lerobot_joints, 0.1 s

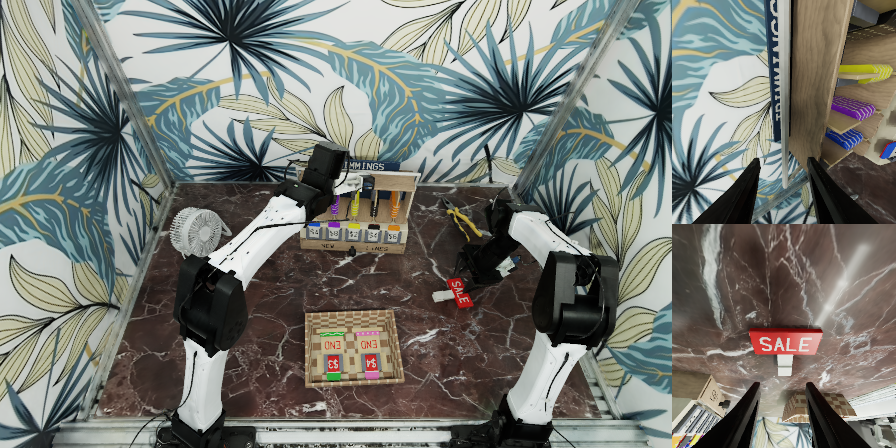R joints -6 113 86 -68 -17 71, 349 -284 65, -7 32 -95, -98 -22 0, 43. L joints -31 117 111 -25 -24 76, 539 65 258, 87 -6 -50, -50 3 -87, 47. Camera -115 58 879, 62 -2 -78, -1 -100 2
{"right_j1.pos": -5.6, "right_j2.pos": 112.6, "right_j3.pos": 85.7, "right_j4.pos": -68.3, "right_j5.pos": -17.2, "right_j6.pos": 71.5, "right_grip.pos": 49, "left_j1.pos": -31.2, "left_j2.pos": 116.9, "left_j3.pos": 110.8, "left_j4.pos": -25.1, "left_j5.pos": -24.2, "left_j6.pos": 76.2, "left_grip.pos": 53}

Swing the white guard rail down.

{"right_j1.pos": -5.6, "right_j2.pos": 112.6, "right_j3.pos": 85.7, "right_j4.pos": -68.2, "right_j5.pos": -17.2, "right_j6.pos": 71.5, "right_grip.pos": 49, "left_j1.pos": -30.4, "left_j2.pos": 120.0, "left_j3.pos": 114.0, "left_j4.pos": -25.9, "left_j5.pos": -23.2, "left_j6.pos": 76.0, "left_grip.pos": 54}
